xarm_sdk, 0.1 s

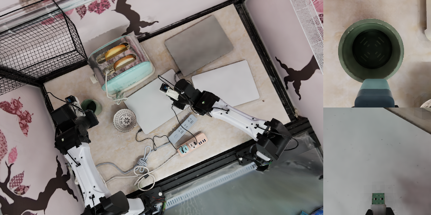R 420 -20 73, 38 41 -83, 70 -72 -3, 13. L 472 357 140, 35 0 -94, 5 -100 2, 26. Camera 327 70 959, 7 -3 -100, -39 -92 0
right.set_servo_cartesian([420.2, -19.5, 72.8, -177.7, -34.1, 42.8])
right.set_gripper_position(117)
left.set_servo_cartesian([471.9, 357.2, 140.1, 178.7, -20.2, 3.3])
left.set_gripper_position(234)

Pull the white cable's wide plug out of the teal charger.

right.set_servo_cartesian([426.3, -9.5, 53.0, -179.1, -34.1, 44.6])
right.set_gripper_position(0)
left.set_servo_cartesian([478.7, 364.0, 136.1, 179.7, -20.6, 3.4])
left.set_gripper_position(0)
